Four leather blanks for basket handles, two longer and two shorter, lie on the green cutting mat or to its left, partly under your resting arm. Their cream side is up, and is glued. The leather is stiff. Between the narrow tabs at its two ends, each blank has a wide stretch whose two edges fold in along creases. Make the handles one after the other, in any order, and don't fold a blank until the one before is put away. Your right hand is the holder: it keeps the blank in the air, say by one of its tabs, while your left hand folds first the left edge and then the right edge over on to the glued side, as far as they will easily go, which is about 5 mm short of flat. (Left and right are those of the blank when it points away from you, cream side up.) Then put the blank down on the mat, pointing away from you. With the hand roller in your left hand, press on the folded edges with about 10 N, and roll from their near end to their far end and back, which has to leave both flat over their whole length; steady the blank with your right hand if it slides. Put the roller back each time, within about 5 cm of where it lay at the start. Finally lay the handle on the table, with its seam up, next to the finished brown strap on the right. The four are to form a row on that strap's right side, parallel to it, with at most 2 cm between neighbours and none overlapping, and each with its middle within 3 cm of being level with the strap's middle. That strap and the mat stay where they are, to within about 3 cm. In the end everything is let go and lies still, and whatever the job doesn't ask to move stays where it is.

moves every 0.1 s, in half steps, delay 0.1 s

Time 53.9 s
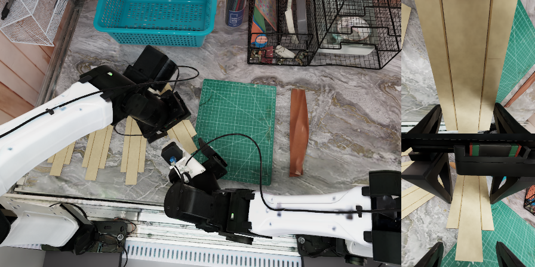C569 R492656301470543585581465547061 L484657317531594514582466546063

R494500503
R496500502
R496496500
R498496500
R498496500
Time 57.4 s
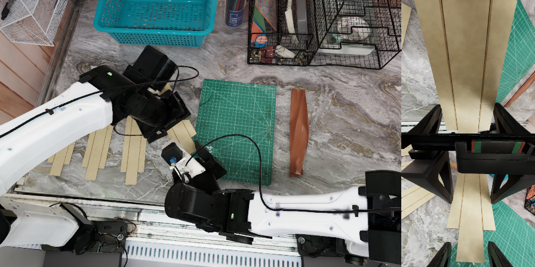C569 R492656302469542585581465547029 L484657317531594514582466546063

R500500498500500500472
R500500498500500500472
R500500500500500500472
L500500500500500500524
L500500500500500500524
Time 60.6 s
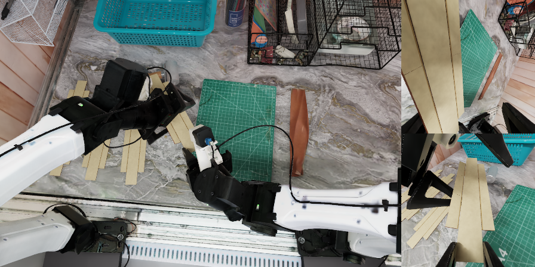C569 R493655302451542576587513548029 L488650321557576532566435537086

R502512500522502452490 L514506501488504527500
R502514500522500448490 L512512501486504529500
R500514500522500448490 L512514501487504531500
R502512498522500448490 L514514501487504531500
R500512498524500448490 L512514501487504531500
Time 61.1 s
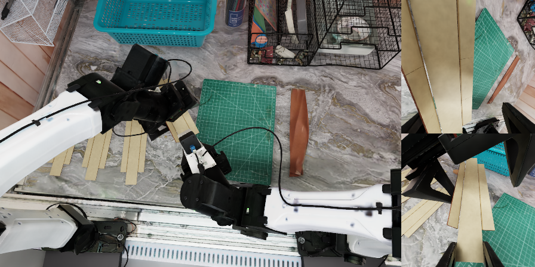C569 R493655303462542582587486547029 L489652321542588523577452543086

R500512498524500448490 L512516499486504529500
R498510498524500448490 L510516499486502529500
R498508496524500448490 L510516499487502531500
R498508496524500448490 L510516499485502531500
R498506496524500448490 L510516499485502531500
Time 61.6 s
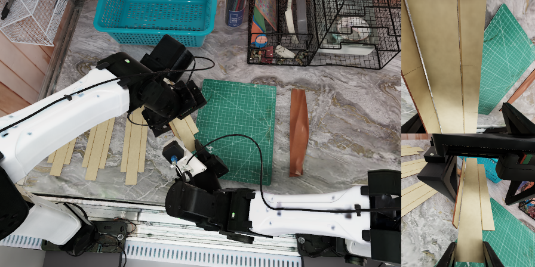C569 R494655303474539588580457543029 L490655322524596513585473545086

R496506496524500450490 L510518497485500531500
R496504496522500450490 L508520497485500531500
R496504496524500450490 L508520495485500531500
R496502496524500450490 L506520496485500533500
R494502495524500452490 L503520494483500534500
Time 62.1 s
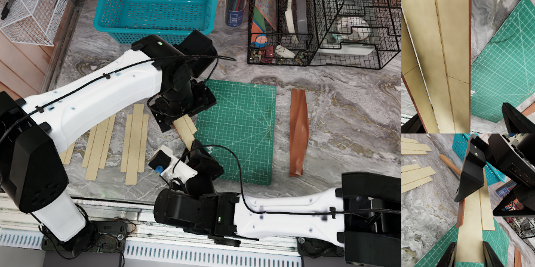C569 R494656303484533593565432535029 L492659323506600503588493547086

R492500495524500452490 L503520494483500534500
R489500493524498454490 L504520496485500533500
R487500493522498454490 L506522496485500533500
R487502491519498462490 L508516497488502529500
R485502491517498468490 L508512499490502525500
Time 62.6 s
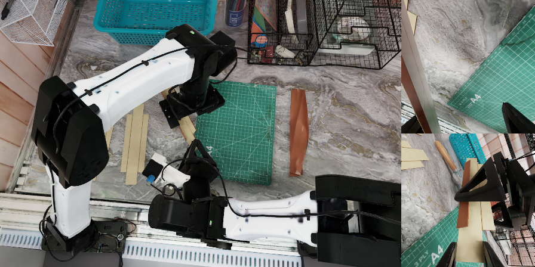C569 R495656304492524597543413525029 L493662323488599492587514546086

R483500489512498479490 L508506501496502518500
R481502490509498485490 L510502503499502512500
R481504488505496492490 L500488496503502506500
R481506490503496494490 L489476493504502500500
R481508488500496500490 L464466479508502495500
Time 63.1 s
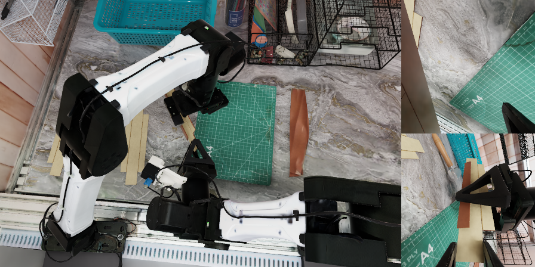C569 R495655304495520598535409520029 L493662323482598490586521546086

R483512489496496504490 L445456467509502491500
R490510495495498506490 L434454461509502487478
R500506502495502508490 L439460469511502487478
R504506504497502506490 L462482483505502492487
R506504503 L485496491502504496500
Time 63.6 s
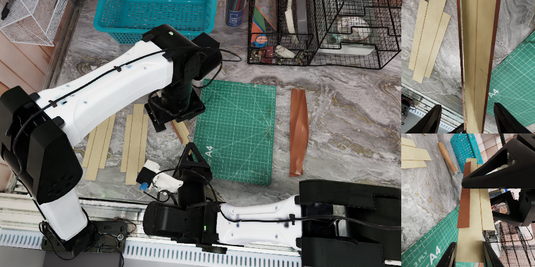C569 R492656302491521597539411523029 L481654316488599495587513548064

R506504503 L502504500
R506502503 L500506498
R508502503 L498506496
R506502503 L497506494
R506502503 L496504494
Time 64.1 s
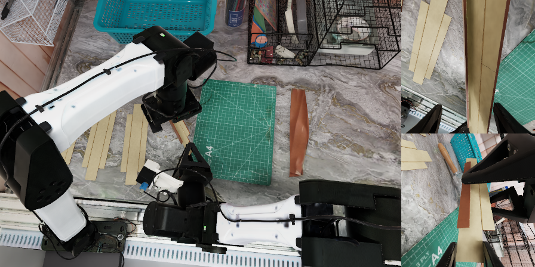C569 R492656302491521597540412523029 L482654317490599496588511547064

R506502503 L497504494
R504500502 L498502496
L498502496
hold
hold
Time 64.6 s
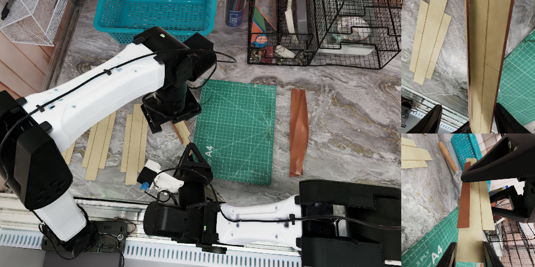C569 R492656302491522597540411523029 L482655316489599496588511546064

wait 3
R500500500498500502490 L487500493498502500500
L477500490498506498500
R500500500497500506490 L473496488499504494500
R500498500495500508490 L477484494505504490500
R502496500495502510490 L486480499509502485500
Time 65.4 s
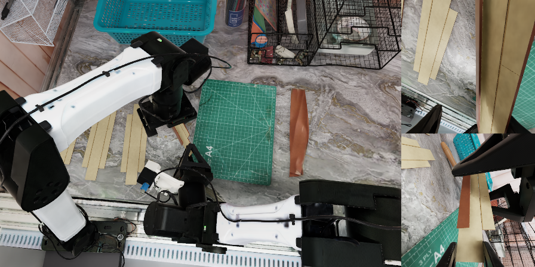C569 R492657301490524597541412526029 L478657314489599493589513544064

R502496502493502513490 L494482504511502485500
R504500502491502517490 L499486506512502481500
R504502502488502521490 L501488508514500477500
R504502504484502527490 L505490510518500472500
R506502503481502532490 L507488513521500468500
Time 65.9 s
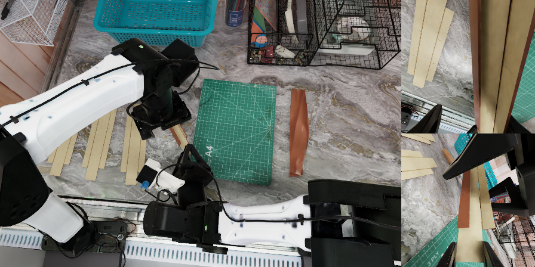C569 R490656301486528595552420532029 L477657314500600497590501545064

R508504505479502536490 L511492515521500466500
R512506505479502538490 L513494515521500464500
R514508505477504538490 L515498515521502464500
R513508507477504540490 L515498517523500466500
R511506507477506542490 L516496519523500466500
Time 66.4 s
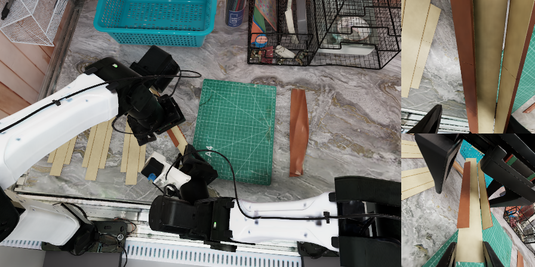C569 R490656300476537590568441543029 L478659314520598507587479545064

R513504509477506542490 L516496519523500466500
R511502509478506544490 L516496519523500466500
R511502509478506544490 L516494521523500466500
R511500511480506544490 L516494521525500466500
R511498511480508544490 L516492523525500466500
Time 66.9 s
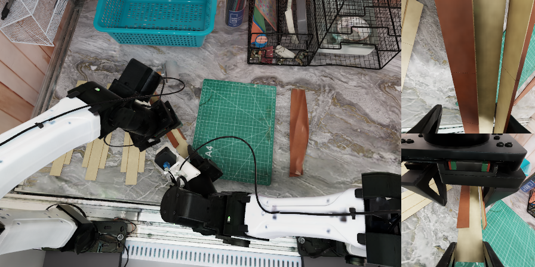C569 R490657300464544582580468551029 L479662314538591516581459543064

R511498511480508544490 L516492523527500466500
R511494513480508546490 L516490525527500466500
R511494513480508546490 L516490525527500466500
R511492513480510546490 L516488527527498464500
R509490515480510548490 L514486527529498463500
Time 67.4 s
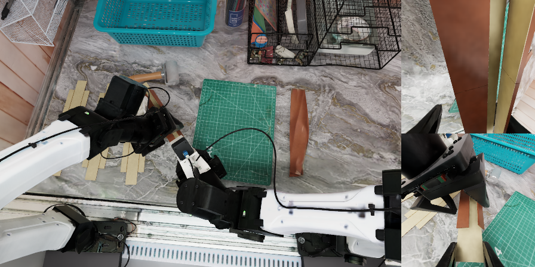C569 R490657299452546575584498555029 L481665314554580524571441538064

R509486515480510548490 L514486527529498463500
R511486517482512548490 L512484525527496466500
R514484519482512546490 L512486525527496466500
R514484519487512539490 L504488520522494470500
R514482521491512535490 L499492516520494472500
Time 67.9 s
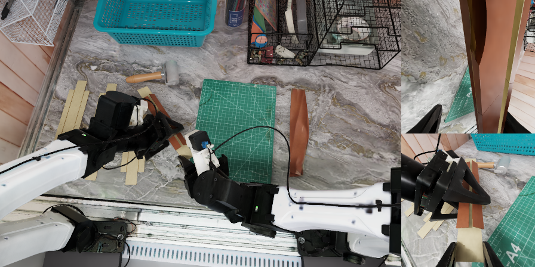C569 R490659298442546567581526553029 L482668314568566532559425531064

R512480521496514526490 L493494513512492481500
R514480523500514520490 L489498507505492488500
R514478525503514514490 L503478512503494494500
R516478525505514510490 L517458517502498496500
R516478525507514507490 L504452498498504500500
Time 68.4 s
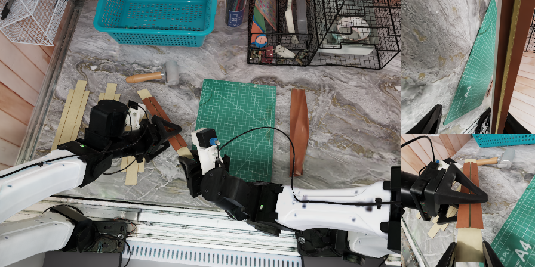C569 R490659298438544565578536551029 L481668313572561534553421531064

R516482525507514507490 L490450477496510502500
R543504512507524493490 L471422484518518500500
R572524502508534481490 L460400499536526497500
R585534481510540471490 L459414534550534502500
R581538457509536463490 L467434559559544505500
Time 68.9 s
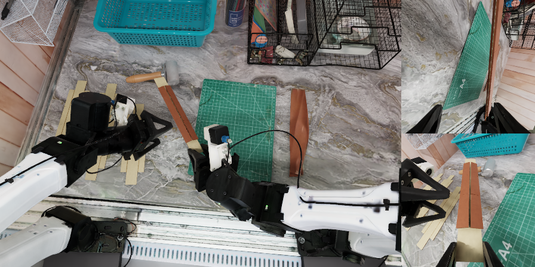C569 R500659301452542577587531537029 L474656314572560535556420522064

R565538442507530461490 L484466568561554511500
R566534444507530461490 L494486567565562515500
R560526453507530463490 L502490566569566514500
R555522457507528467490 L504488570573566514500
R541532460505526469490 L502488574575566512500
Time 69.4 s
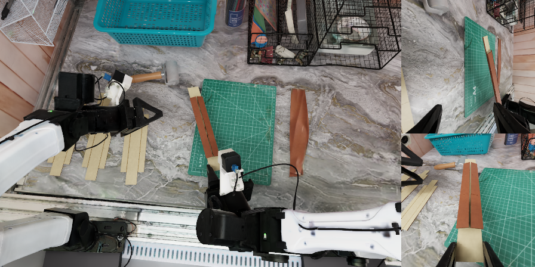C569 R508662291474544586596516522029 L469660325575560527565426484064

R531540463506524471490 L502488574575566512500
R515558469504518476490 L500490574573566512500
R508570471504512480490 L498494572573564512500
R514576481502506480490 L498496570571564510500
R519572486500502480490 L498500568569564510500
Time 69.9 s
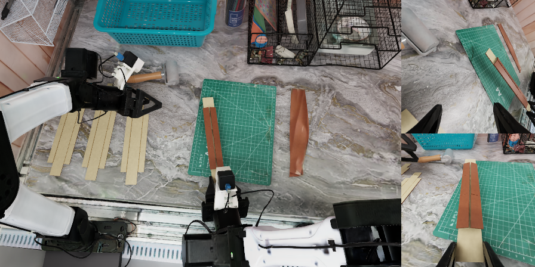C569 R510673286488544589599506510029 L468664338578560519557445439064

R515552491501500484490 L496500569569566510500
R511544491501498486490 L496502569569566510500
R511536491501498486490 L496502573567564510500
R513532491501496484490 L496504575563562509500
R513526491501496484490 L495506583555552507500
